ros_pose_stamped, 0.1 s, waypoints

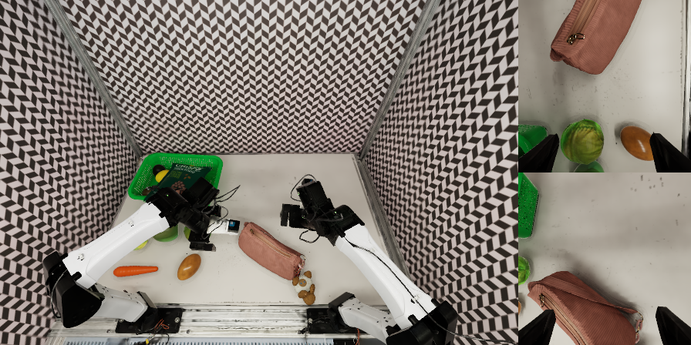R 267 -173 209, 52 23 -82, 3 -97 -24, 92. L 215 90 190, 11 -28 -95, -98 11 -15, 88. Camera -110 -61 890, 64 1 -77, 0 -100 -1
right_pose: {position: {x: 0.2665, y: -0.1731, z: 0.2094}, orientation: {x: -0.954, y: 0.018, z: -0.272, w: 0.123}}
right_gripper: {position: 0.0922}
left_pose: {position: {x: 0.2146, y: 0.0903, z: 0.1896}, orientation: {x: 0.650, y: -0.744, z: 0.144, w: 0.053}}
left_gripper: {position: 0.0877}

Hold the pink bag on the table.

right_pose: {position: {x: 0.2464, y: -0.2016, z: 0.2125}, orientation: {x: -0.954, y: -0.028, z: -0.274, w: 0.119}}
right_gripper: {position: 0.0933}
left_pose: {position: {x: 0.2165, y: 0.0609, z: 0.1931}, orientation: {x: 0.625, y: -0.762, z: 0.153, w: 0.073}}
left_gripper: {position: 0.0881}
